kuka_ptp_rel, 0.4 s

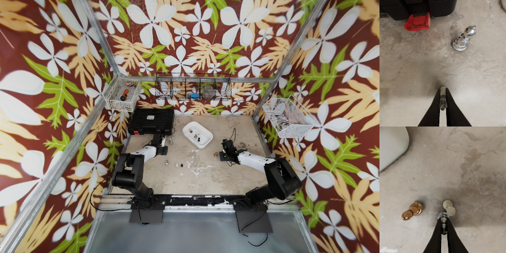R joints 24 87 40 -17 10 17, 303 -196 32, 45 2 -89, 8 -100 1, 12. L joints -7 92 44 -14 0 1, 346 262 31, 46 -7 -89, -14 -99 0, 11. Camera -116 66 895, 63 -1 -78, 0 -100 1

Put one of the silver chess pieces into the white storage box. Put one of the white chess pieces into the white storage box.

R: PTP_REL {A1 0.14, A2 -4.23, A3 2.97, A4 -7.45, A5 -0.07, A6 0.08}
R: GRIP(0.0)
L: PTP_REL {A1 0.03, A2 0.03, A3 0.27, A4 -0.43, A5 0.16, A6 -0.06}
L: GRIP(0.0)
